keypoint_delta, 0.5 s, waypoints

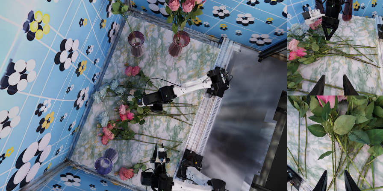R 57 1087 -11, -21 89 -40, -2 41 91, 27. L 87 990 -221, 1 47 88, 100 0 -2, 29. Camera 1210, 0 100 6, 100 0 0

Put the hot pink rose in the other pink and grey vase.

R500503500507502503508499495 L500500500505499500496499500
